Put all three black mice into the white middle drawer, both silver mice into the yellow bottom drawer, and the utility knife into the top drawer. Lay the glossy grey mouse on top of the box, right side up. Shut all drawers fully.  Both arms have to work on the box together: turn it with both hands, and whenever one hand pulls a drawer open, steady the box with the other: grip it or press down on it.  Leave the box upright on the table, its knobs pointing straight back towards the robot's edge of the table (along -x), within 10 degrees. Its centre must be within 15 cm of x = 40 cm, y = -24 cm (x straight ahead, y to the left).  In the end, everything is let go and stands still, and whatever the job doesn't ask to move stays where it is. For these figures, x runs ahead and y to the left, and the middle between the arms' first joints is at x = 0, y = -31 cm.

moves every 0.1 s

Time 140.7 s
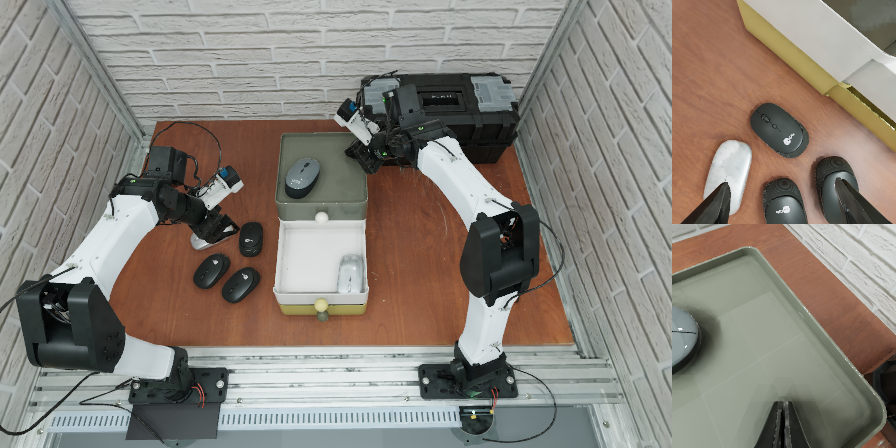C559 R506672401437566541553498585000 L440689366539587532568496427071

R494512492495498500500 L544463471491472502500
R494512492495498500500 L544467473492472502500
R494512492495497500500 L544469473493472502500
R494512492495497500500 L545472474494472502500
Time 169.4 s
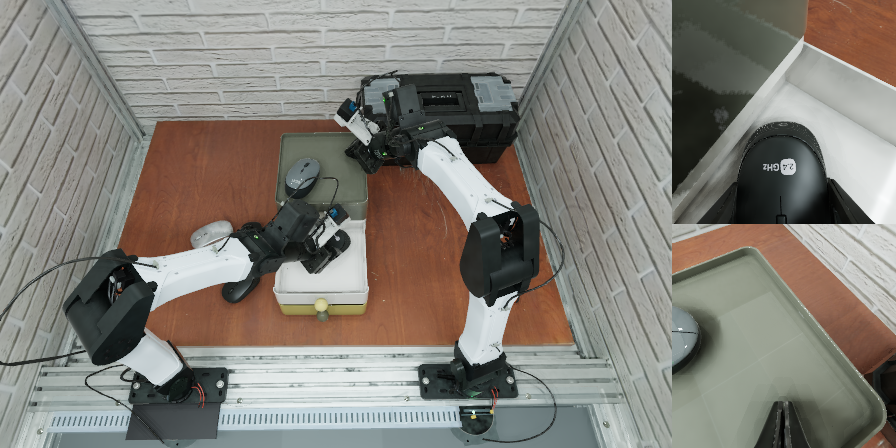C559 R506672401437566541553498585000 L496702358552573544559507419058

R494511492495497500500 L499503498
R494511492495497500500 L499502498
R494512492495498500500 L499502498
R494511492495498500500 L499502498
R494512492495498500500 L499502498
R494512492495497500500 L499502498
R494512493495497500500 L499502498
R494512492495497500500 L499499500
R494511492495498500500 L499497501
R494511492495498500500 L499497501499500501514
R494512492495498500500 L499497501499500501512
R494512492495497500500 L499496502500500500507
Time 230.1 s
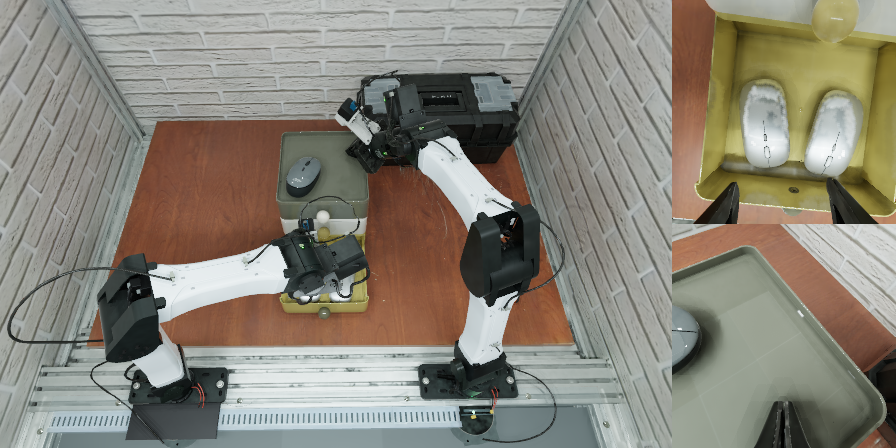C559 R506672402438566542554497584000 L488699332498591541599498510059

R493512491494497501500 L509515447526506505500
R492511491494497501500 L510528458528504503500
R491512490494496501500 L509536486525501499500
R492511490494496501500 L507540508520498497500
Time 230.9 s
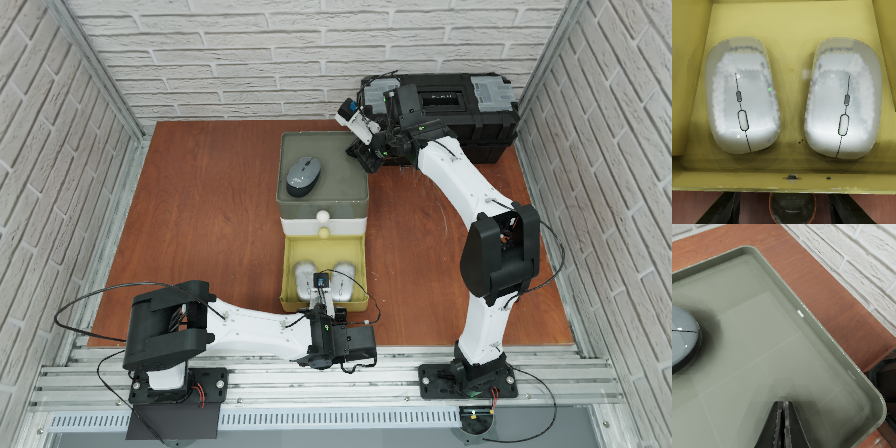C559 R506672402438566542554497584000 L491718325497574567600502502058

R492512490494497501500 L505494563532501497500
R492512490494496501500 L504491571538500498500
R492512490494496501500 L505489564535500499500
R492512490494497501500 L506484554531500498500
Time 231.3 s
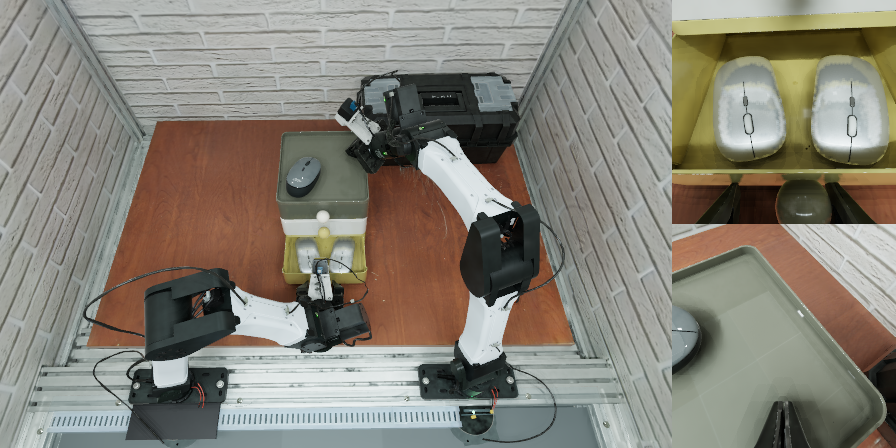C559 R506672402438566542554497584000 L489721341497556582600504501058

R492512490494496501500 L509480545528500496500
R492511490494496501500 L508479540526500495500
R492512490494497501500 L506481543520499496500
R492512490494496501500 L504481547514498496500
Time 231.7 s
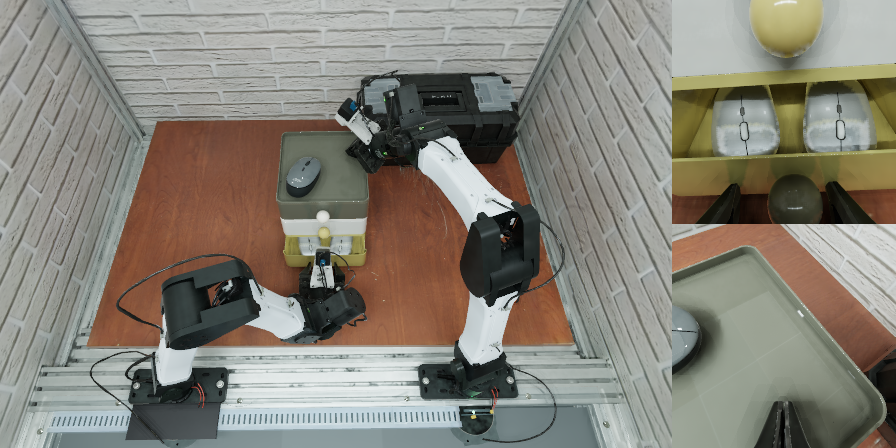C559 R506672402438566542554497584000 L490721355498538592600505500058

R492512490494496501500 L504481542510498495500
R492512490494497501500 L505483533507499495500
R492512490494497501500 L509486524505501495500
R492512490494496501500 L510488520504502495500
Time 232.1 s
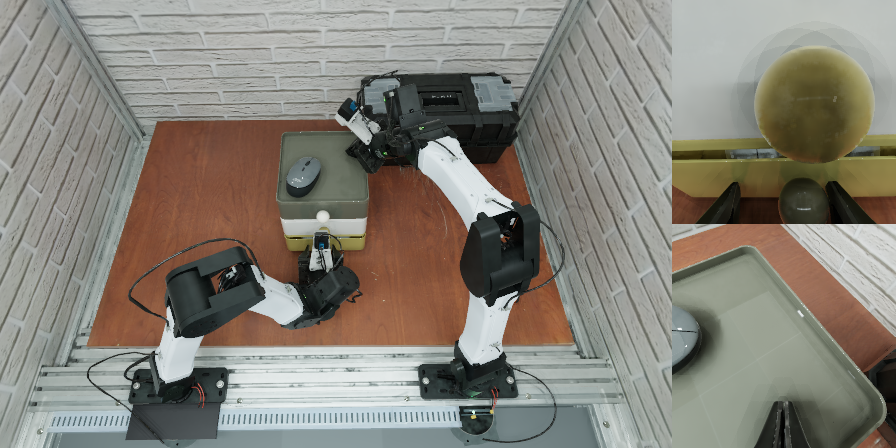C559 R506672402438566542554497584000 L489719365496534594600506502058

R492512491494497501500 L509490514503502495500
R492512490494496501500 L507491510503501495500
R492512490494496501500 L506491507503500494500
R492512490494497501500 L506491507503500494500
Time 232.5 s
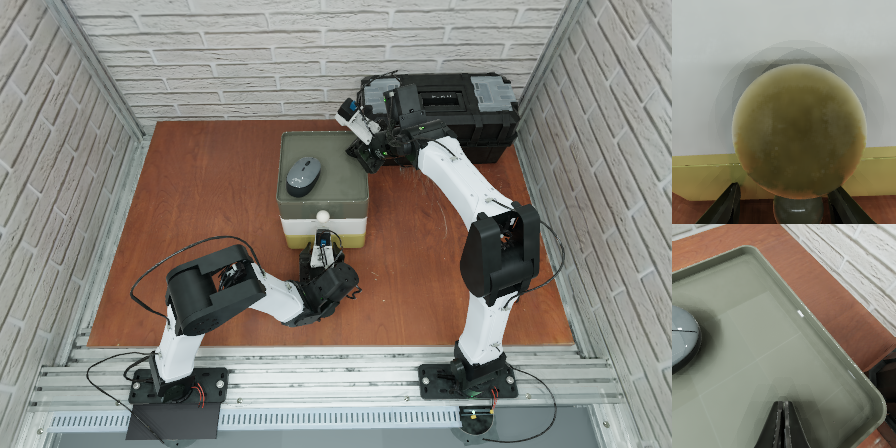C559 R506672402438566542554497584000 L490719366497534594600507500058

R492511490494496501500 L506491507503499493500
R492512490494496501500 L505491507503499493500
R492512490494496501500 L505492507503499493500
R491512490494496501500 L505491507503499494500
R491512490494497501500 L505491507503499494500
R492512490494497501500 L505491507503499494500
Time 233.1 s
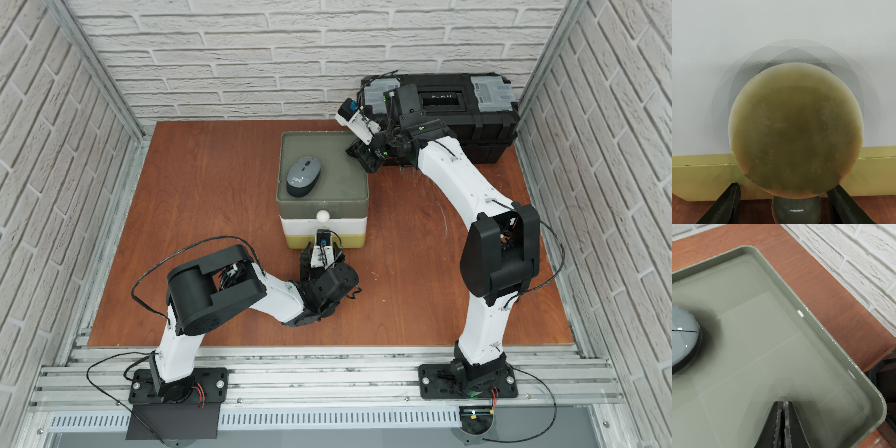C559 R506672402438566542554497584000 L490719366498534594600507500058

R492512490494497501500 L505491507503499494500
R493512491494497501500 L504491506503499494500
R492511490494497501500 L504491506503499494500
R492512490494497501500 L504491506503499494500
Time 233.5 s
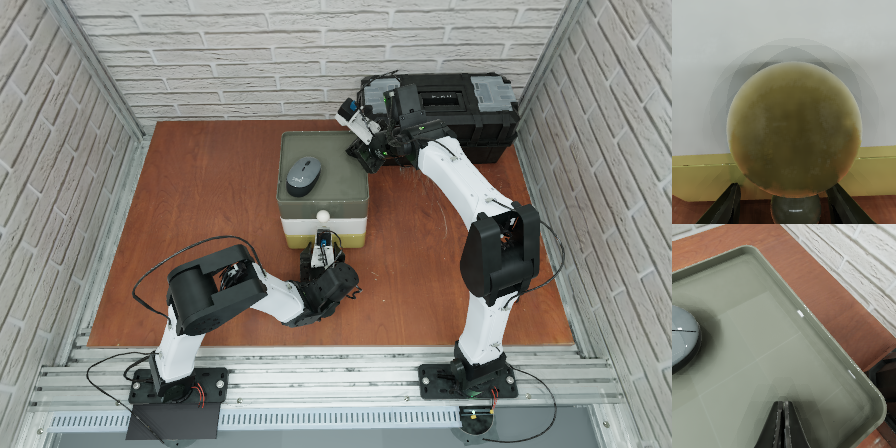C559 R506672402438566543554497584000 L490719366498534594600506500058

R492512490494497501500 L504491506503499494500
R493512491494497501500 L503491506502499494500
R493503491494497501500 L503490500501499494500
R493494491494497501500 L503489494499499495500
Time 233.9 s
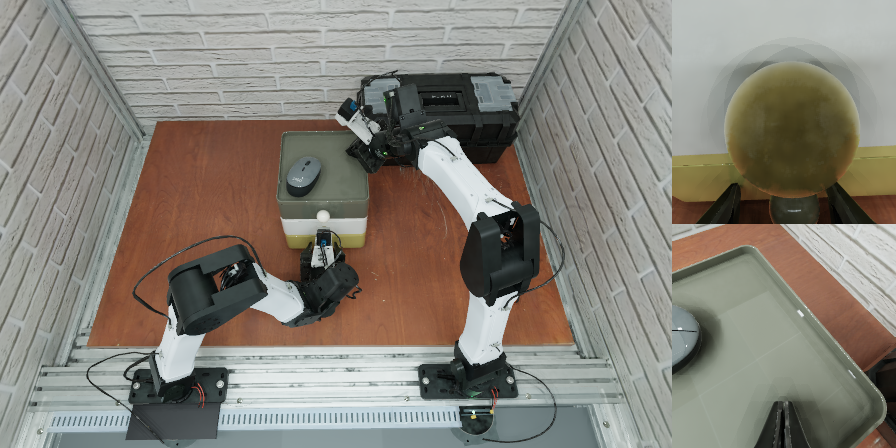C559 R506673402438566542554497584000 L490719366498534594600505500058

R492483490494496501500 L502487486496499495533
R492472491496496501500 L502485477494499496533
R491461493499496503500 L496476471491499497518
R490451496502496504500 L491472466488500499500
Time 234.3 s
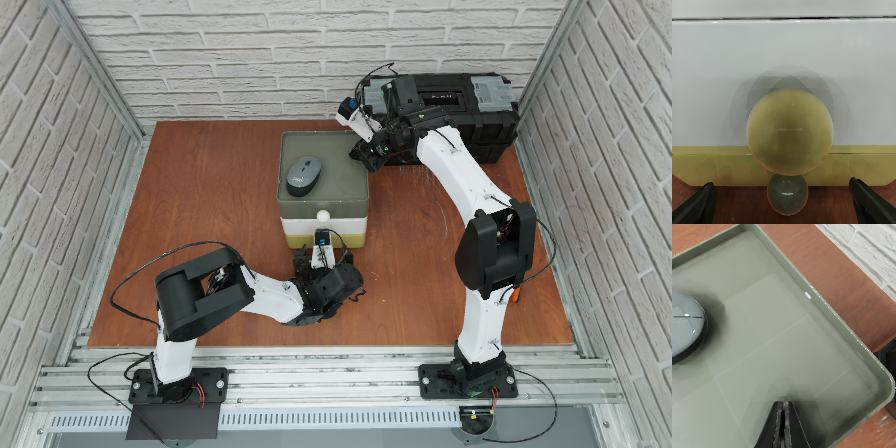C559 R508673400443574535555503583000 L491716363499537593600500501090

R499442492506496507540 L482470466485500501500
R507432489511496509540 L477472465484500503500
R518433483513495510540 L476479466484500504500
R526430479515495510540 L477485467485500506500
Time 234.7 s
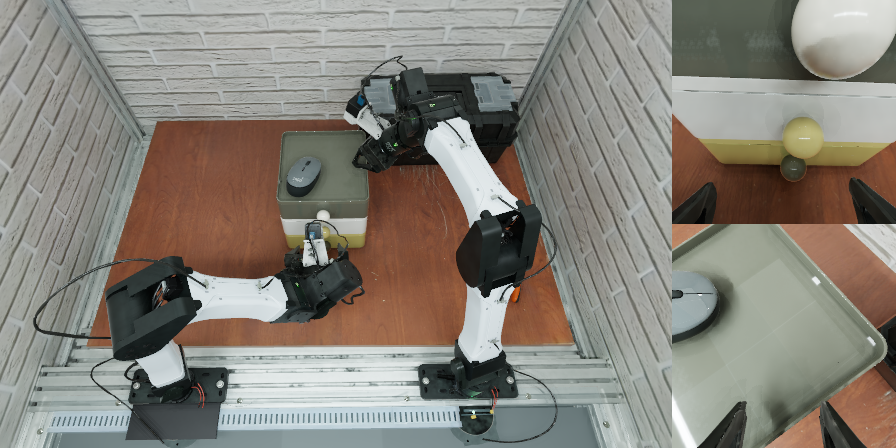C559 R515669395446579529557509582057 L488703355501549587600496502090

R523434481517495510540 L480492471487500506500
R509439483518493511525 L481494476489500506500
R493446491518491511509 L484497481493501505500
R483450497518490512500 L488497486496501504500
